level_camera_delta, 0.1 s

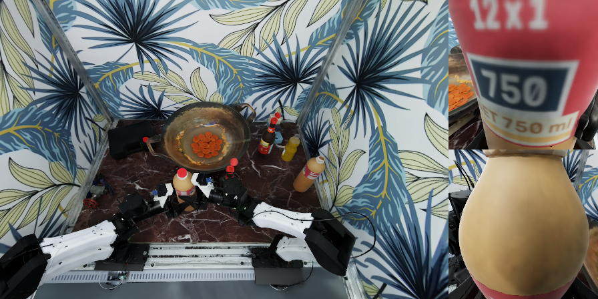R -112 659 309, -96 7 27, 27 1 96, 67. L -119 713 308, 90 3 43, 43 -2 -90, 67. Camera 902, 3 81 59, 100 -4 0

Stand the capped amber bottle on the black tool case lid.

R500502501499500500465 L502496498501502499459
